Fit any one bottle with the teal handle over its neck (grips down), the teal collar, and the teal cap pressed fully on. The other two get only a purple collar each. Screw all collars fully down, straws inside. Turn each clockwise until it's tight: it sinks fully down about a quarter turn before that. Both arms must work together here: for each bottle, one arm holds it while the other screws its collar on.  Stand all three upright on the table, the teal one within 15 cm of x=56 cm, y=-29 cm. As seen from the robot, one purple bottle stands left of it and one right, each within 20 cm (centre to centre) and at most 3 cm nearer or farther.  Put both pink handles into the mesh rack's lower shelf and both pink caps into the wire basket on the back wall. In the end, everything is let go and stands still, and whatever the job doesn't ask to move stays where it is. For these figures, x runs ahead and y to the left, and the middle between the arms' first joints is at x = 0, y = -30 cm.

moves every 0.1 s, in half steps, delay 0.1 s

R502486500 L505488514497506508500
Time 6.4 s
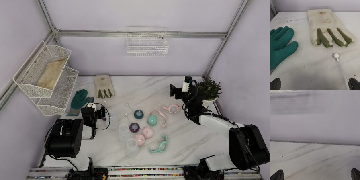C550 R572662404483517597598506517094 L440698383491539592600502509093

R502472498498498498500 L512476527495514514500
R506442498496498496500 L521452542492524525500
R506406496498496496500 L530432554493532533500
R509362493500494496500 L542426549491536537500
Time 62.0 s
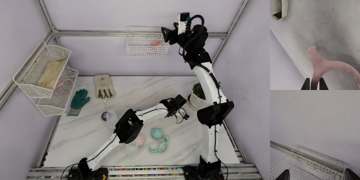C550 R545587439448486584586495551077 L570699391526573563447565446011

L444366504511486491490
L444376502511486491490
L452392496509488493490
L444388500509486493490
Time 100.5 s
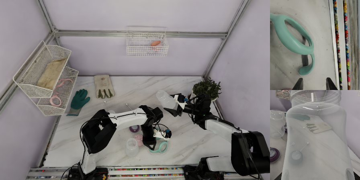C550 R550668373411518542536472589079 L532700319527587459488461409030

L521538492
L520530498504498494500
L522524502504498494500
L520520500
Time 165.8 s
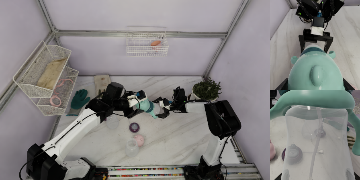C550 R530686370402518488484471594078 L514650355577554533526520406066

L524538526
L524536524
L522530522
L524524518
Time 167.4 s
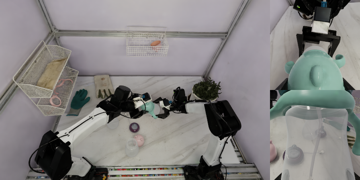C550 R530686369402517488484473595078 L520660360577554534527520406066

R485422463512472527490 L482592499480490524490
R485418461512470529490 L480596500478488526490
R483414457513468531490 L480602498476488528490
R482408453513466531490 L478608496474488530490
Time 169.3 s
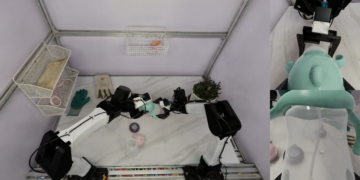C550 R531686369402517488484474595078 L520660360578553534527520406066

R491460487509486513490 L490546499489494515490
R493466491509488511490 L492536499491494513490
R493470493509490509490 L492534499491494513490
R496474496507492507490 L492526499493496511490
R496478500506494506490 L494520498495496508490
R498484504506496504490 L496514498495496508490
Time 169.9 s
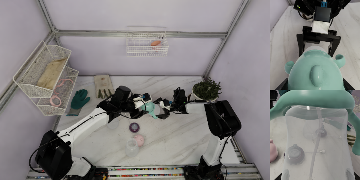C550 R531687369402517488484474595078 L520660360578554533527520406066

R498488506506498504490 L496508498496496506490
R499492510506500502490 L496502500498496504490
R499494510506500500490 L498500500
R499494510506500502490
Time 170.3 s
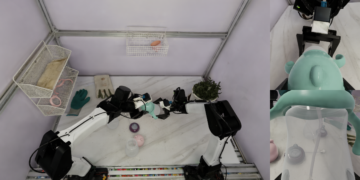C550 R531687369402517488484475595078 L520660360578554533527520406066

R499494510506500502490
R499494510506500502490 L496500500498496504490
R499494510506500502490
R497494510506500502490 L496498500
R497494508506500502490 L496498500
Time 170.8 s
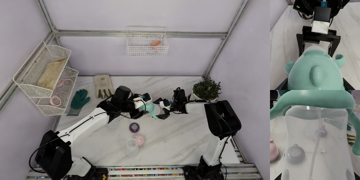C550 R531687369402517488483475595078 L520660360577554533527520406066

R497494508506500502490 L496500502
R499496510
R499496508
R498498506
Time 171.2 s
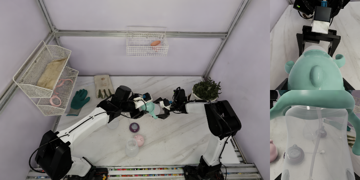C550 R531686369402517488484474595078 L520660360577554534528520406066

R498500504 L498506498
R500502504 L498506498
L498506496
L498506496
L500506496
L500506496
L500506496
L498506498
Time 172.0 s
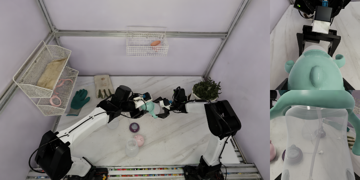C550 R530686370402517488484472595078 L520659360576555535528520406066

L500506496
L500504498
L500504498
L500504498
L500504498
L500504498
hold
R500500500500500500516
R500500500500500500516
R500500500500500500514
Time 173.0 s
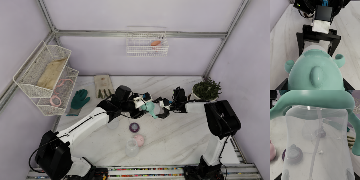C550 R530686370402517488483471594085 L520660360575556535529519406066

R502502498494500498500 L504496502
R502502498492502499500 L504494502
R502502498492502499500 L504494502
R500502498492502499500 L504494502
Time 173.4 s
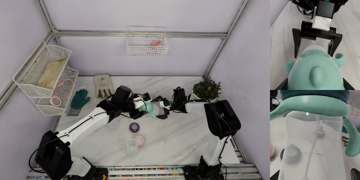C550 R530686370402517488483468593092 L519661360575557534529518406066

R502502498494500498500 L504494502
L504494502
L504494502
L504494502
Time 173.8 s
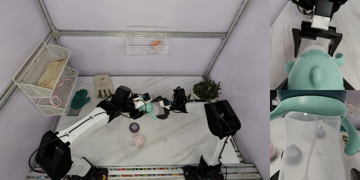C550 R530686370402517488483471594092 L519661360575557534529518406066

L504494502
L504492504
L504492504
L504492502
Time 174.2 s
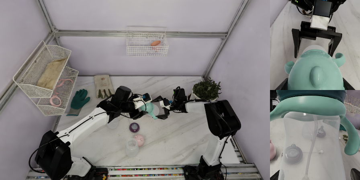C550 R530686370402517488483472594092 L519661360575557534528519406066

L504494502
L504494502
L504494502
L502494502
L502494502
L502494502
L502496502
L502496502
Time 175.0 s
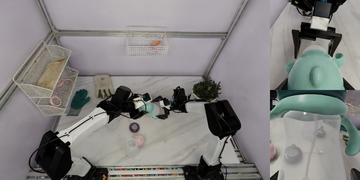C550 R530686370402517488483471594092 L520661360576556534528519406066

hold
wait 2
L478510504
L458520503
L435534509498496502490
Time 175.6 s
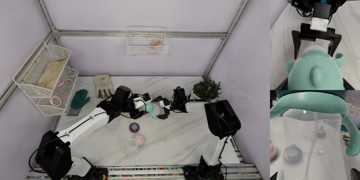C550 R530686370402517488483471594092 L519661360576555533528519406066

L421534510498494504490
L434516527494486506490
L451506540487480511490
L468502553479472516490
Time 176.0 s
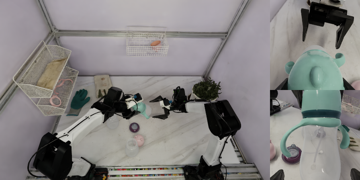C550 R530686370402517488483471594092 L508667364573558536533516407066

L471502567474464520490
L468508575470456522490
L464514575466452523490
L466518575464448525490
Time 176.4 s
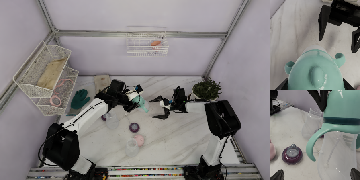C550 R530686370402517488483471594092 L508666375564566539544510411066

L468520575462448525490
L472520572462448525490
L473524568462448525490
L473526560462448525490
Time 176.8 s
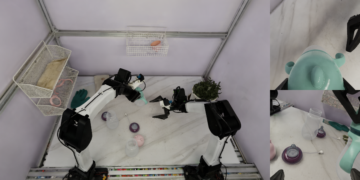C550 R530686370402517488483471594092 L508666390550576541562502421066

L470528553460448527490
L467528541462452527490
L466530529466458525490
L464530501470468522490
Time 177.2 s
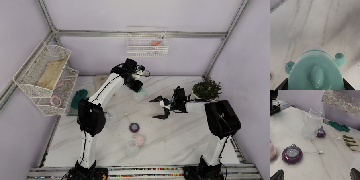C550 R530686370402517488483471594092 L508667404536584540577497436066

L465540485476478520490
L468544478479484518490
L473542484483486515490
L477546488487490513490
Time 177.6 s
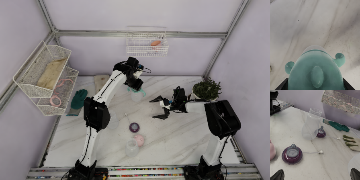C550 R530686370402517488483471594092 L507669406529588537583496444066

L479546488489492513490
L481544487491492513490
L483530491495494510490
L484520495499494508490
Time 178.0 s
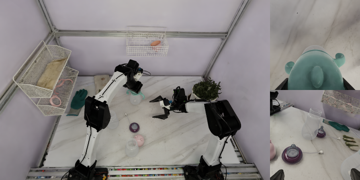C550 R530686370402517488483471594092 L506675405527591533584495445066

L486518495499494508490
L485510493499494508490
L483508491499494508490
L483506489497496508490
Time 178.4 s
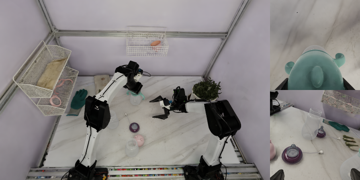C550 R530686370402517488483471594092 L506677405527591533584495446066

L483506489497496508490
L483506489497496508490
L483506489497496508490
L485506489497496508490
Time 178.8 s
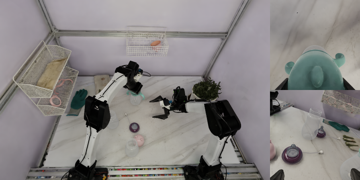C550 R530686370402517488483471594092 L506677405527590533584495446066

L485506489497496508490
L485506491497496508490
L485506491496498506490
L489506491494498504490
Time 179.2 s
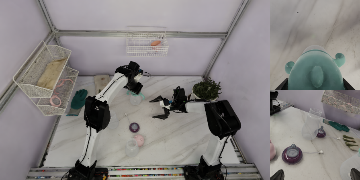C550 R530686370402517488483471594092 L506677405525590534584496446066

L489506491494500504490
L491506491496500504490
L491506493
L491506493
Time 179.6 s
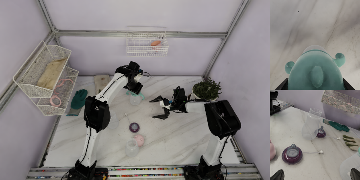C550 R530686370402517488483471594092 L506677405524591534585497447066

L496506494
L496506496
L498504496
L498504498
L498504498
L498504498
L498504498
L498504498
L498504498
hold
L498504498498500500525
L500504500498500500525
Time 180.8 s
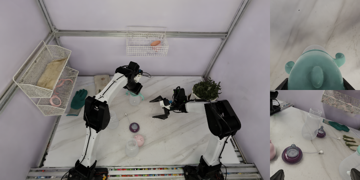C550 R530686370402517488483471594092 L505677404524591534585498447067

L500502500498500500522
L511490515506500494500
L518484523509500491500
L518484523509500491500
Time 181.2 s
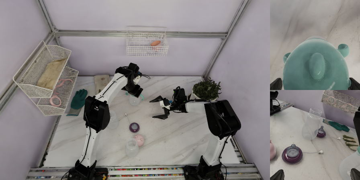C550 R530686370402517488483471594092 L503680401519594528585499447089

L516484523509500491500
L514490519507500491500
L511498511504500494500
L506502506
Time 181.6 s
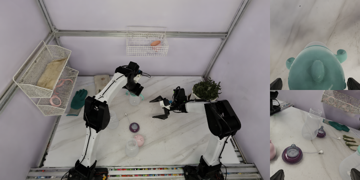C550 R530686370402517488483471594092 L504677403522592532585499447089

L504504502
hold
hold
hold
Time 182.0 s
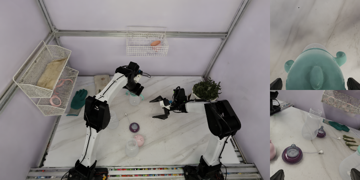C550 R530686370402517488483471594092 L505678404523592532585498447089

hold
R494496480495506490500 L493474491
R489490461493508483500 L489452483
R489480439490514471500 L484428471
R484464427491516465500 L477416462500502500500
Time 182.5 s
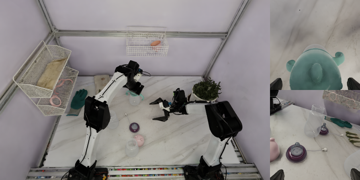C550 R530688366403522489484476596092 L505675404524591534585498447089

R491470441491516469500 L477428460
R493486438487520465500 L479438462502510498500
R495500434481524459500 L481440467510520495500
R495502442481522465500 L486446471511520493500
